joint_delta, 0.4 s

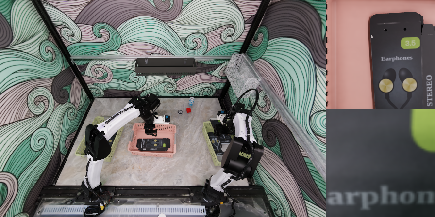R joints -24 95 79 -68 -9 -29, 302 -411 135, 16 10 -98, 11 -99 -8, 71. L joints -39 121 118 -75 13 50, 325 -15 165, 2 -31 -95, -100 2 -3, 89. Camera -133 -66 883, 65 1 -76, 0 -100 -1

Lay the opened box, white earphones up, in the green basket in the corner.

R498511514477528484496 L499512481468468530501
